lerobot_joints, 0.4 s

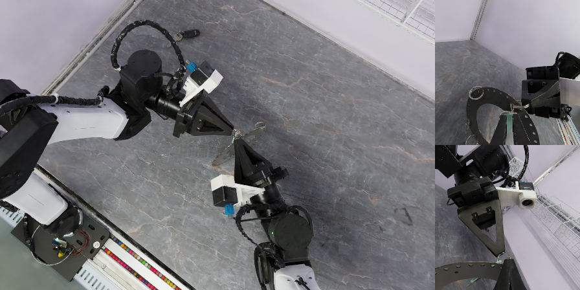R joints 42 112 43 75 -19 -46, 329 69 176, 48 87 10, 55 -39 74, 2. L joints -5 101 40 53 74 -20, 346 114 165, 19 -98 -5, -86 -19 48, 6. Camera 169 7 769, 22 16 -96, 58 -81 0
{"right_j1.pos": 42.1, "right_j2.pos": 111.7, "right_j3.pos": 43.0, "right_j4.pos": 74.6, "right_j5.pos": -18.8, "right_j6.pos": -45.5, "right_grip.pos": 2, "left_j1.pos": -4.7, "left_j2.pos": 101.2, "left_j3.pos": 39.6, "left_j4.pos": 52.6, "left_j5.pos": 73.7, "left_j6.pos": -19.6, "left_grip.pos": 7}

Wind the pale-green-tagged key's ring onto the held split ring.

{"right_j1.pos": 42.1, "right_j2.pos": 111.7, "right_j3.pos": 43.0, "right_j4.pos": 74.6, "right_j5.pos": -18.8, "right_j6.pos": -45.5, "right_grip.pos": 0, "left_j1.pos": -4.7, "left_j2.pos": 100.5, "left_j3.pos": 38.9, "left_j4.pos": 53.0, "left_j5.pos": 73.9, "left_j6.pos": -19.9, "left_grip.pos": 7}
